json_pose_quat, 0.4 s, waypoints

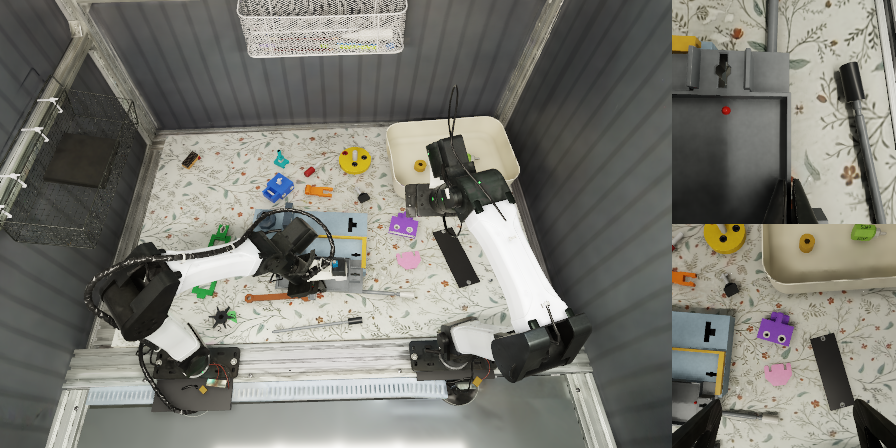R 277 -253 252, 50 0 -87, 0 -100 0, 93. L 162 3 53, -10 -51 -86, -99 9 6, 3. Camera -182 -48 959, 50 1 -86, -3 -100 -3
{"right": {"position": [0.277, -0.253, 0.252], "rotation": [0.002, -0.966, -0.001, -0.259], "gripper": 0.093}, "left": {"position": [0.162, 0.003, 0.053], "rotation": [0.216, 0.656, -0.706, 0.160], "gripper": 0.003}}

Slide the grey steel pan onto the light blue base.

{"right": {"rotation": [0.002, -0.966, 0.000, -0.260]}, "left": {"position": [0.160, 0.006, 0.055], "rotation": [0.189, 0.655, -0.711, 0.175], "gripper": 0.001}}
